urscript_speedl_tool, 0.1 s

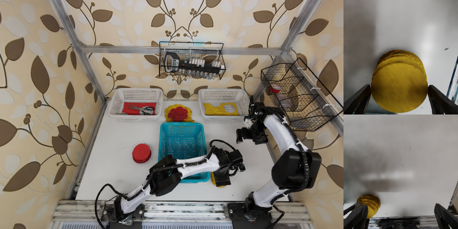R 403 749 403, 0 100 -1, 100 0 -6, 93. L 257 845 258, 25 97 1, 8 -1 -100, 81. Camera 900, 0 79 62, 100 0 0

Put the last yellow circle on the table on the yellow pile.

speedl(in_tool([0.000, 0.000, 0.000, 0.00, 0.00, 0.00]), a=5) # right
rq_move(0) # right
speedl(in_tool([-0.001, -0.004, 0.002, 0.00, 0.00, 0.00]), a=5) # left
rq_move(42) # left
